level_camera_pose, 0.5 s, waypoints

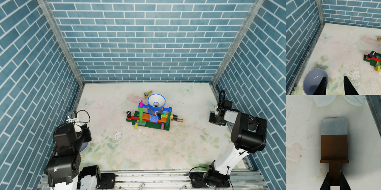R 506 885 497, 14 91 38, 95 -1 -32, 15. L -283 610 310, -18 53 83, 98 -1 21, 30. Camera 903, 1 77 64, 100 -1 0
R626721374514591538595499468015 L429652327482553583598499521030

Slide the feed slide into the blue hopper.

R625710375512591539596499471000
